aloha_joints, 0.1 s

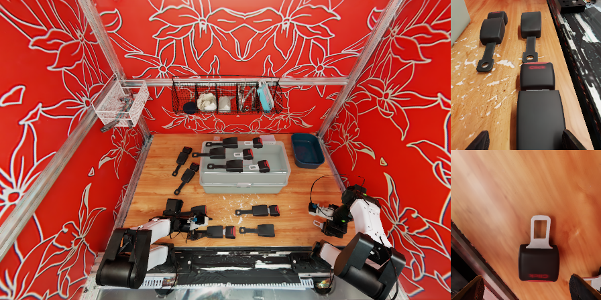R joints -33 65 40 -67 -2 -95, 130 -381 71, 1 5 -100, 88 -47 -2, 73. L joints -5 70 9 -11 64 77, 133 140 44, 5 -91 -41, -100 -1 -9, 65. Camera -129 66 887, 65 0 -76, 0 -100 0
[-0.082, 1.223, 0.160, -0.195, 1.116, 1.336, 0.66, -0.572, 1.132, 0.696, -1.163, -0.043, -1.662, 0.74]

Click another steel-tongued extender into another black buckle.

[0.032, 1.211, 0.287, -0.658, 1.109, 1.621, 0.72, -0.649, 1.165, 0.683, -1.103, 0.000, -1.729, 0.75]
